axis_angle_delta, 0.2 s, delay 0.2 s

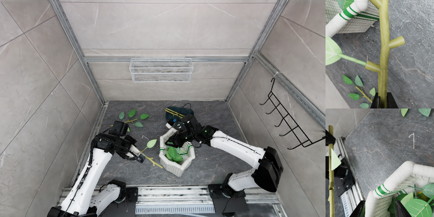R 223 23 206, 7 78 -62, 72 -47 -50, 37. L 185 214 217, 27 -31 -91, -72 56 -40, 9. Camera -127 77 902, 65 -3 -76, -4 -100 1

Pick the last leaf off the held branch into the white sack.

right position: 0.3 2.4 3.3; rotation: 0.72 0.64 0.27 17.3; gripper: 3.8
left position: 0.0 0.0 0.0; rotation: -0.25 -0.97 -0.07 0.2; gripper: 0.0
